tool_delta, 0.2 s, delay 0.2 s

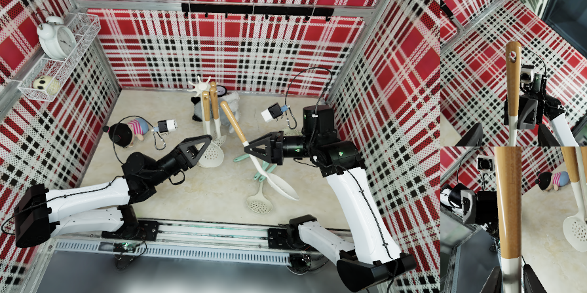R 87 522 348, -94 30 17, 32 55 77, 19. L -34 513 366, 83 -42 37, -2 -69 -72, 54. Camera 885, 1 83 56, 100 -1 0

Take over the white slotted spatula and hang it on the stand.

R501500500500500499481 L498500545495498500496
